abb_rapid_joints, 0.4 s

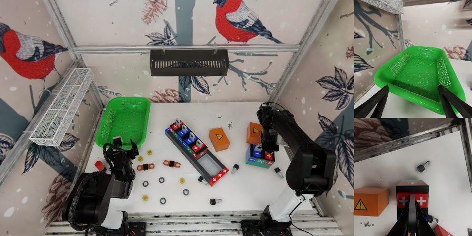R joints -3 101 85 -76 20 102, 307 -381 130, -8 -35 -94, -96 26 -2, 8. L joints -5 85 11 69 -24 -1, 354 340 135, 94 32 -12, 32 -95 -2, 90. Camera -111 72 887, 64 -1 -77, -2 -100 0
T_ROB_R: MoveAbsJ [-2.5,100.8,84.8,-75.9,20.0,102.4], vmax, fine, tool0;
T_ROB_R: g_MoveTo 8.0;
T_ROB_L: MoveAbsJ [-4.6,85.1,10.6,68.7,-23.5,-1.3], vmax, fine, tool0;
T_ROB_L: g_MoveTo 90.4;

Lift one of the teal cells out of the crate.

T_ROB_R: MoveAbsJ [-2.5,100.5,83.9,-75.7,19.8,102.3], vmax, fine, tool0;
T_ROB_R: g_MoveTo 0.0;
